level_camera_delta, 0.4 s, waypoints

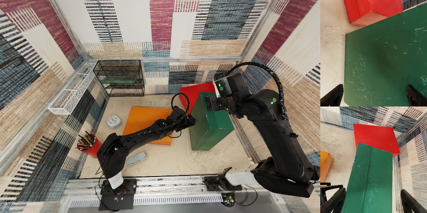R 273 393 361, 16 64 75, 95 -30 5, 85. L 173 609 358, 70 57 44, 65 -76 -4, 93. Camera 796, -1 78 63, 100 1 0

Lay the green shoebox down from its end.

R478523492498514489501 L500500500
